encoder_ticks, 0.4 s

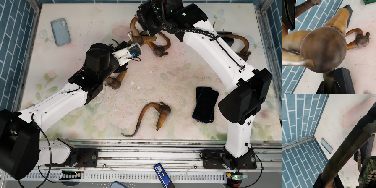R joints 34 120 120 -40 -8 88, 465 43 255, 55 54 -64, -51 -39 -77, 17. L joints -28 83 45 15 -1 46, 386 97 182, 81 -42 -40, -57 -47 -67, 14. Camera -30 22 843, 34 2 -94, 1 -100 -1
2440,3408,3409,1596,1960,3048,17,1724,2996,2558,2219,2035,2572,14

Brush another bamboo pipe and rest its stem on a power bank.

2381,3407,3401,1602,1958,3050,0,1724,2995,2559,2221,2042,2573,0
